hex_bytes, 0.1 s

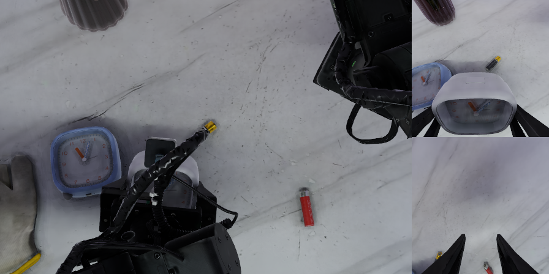R 191 655 205, 10 95 31, 90 5 -44, 50. L -58 687 64, 3 77 64, 99 4 -9, 91. Camera 753, 0 98 19, 100 0 0

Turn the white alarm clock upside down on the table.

7C37B57CF80173584C8F07537D775681395381C2D1
